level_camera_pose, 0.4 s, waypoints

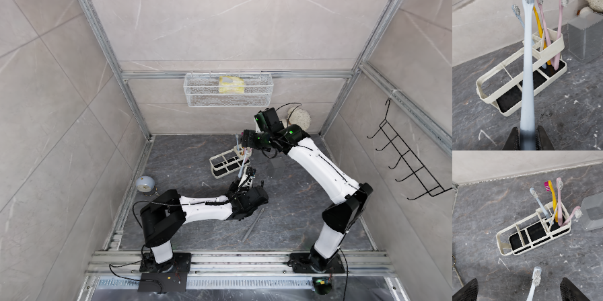R 96 565 530, -35 72 60, 92 37 10, 74. L 55 713 437, -7 37 93, 93 35 -7, 13. Camera 877, 0 76 65, 100 1 0
R524641382465572560592537510074 L514678359493537593593535493013

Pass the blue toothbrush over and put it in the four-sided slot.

R522649379472582551595533500075 L514673360490529595594533500000
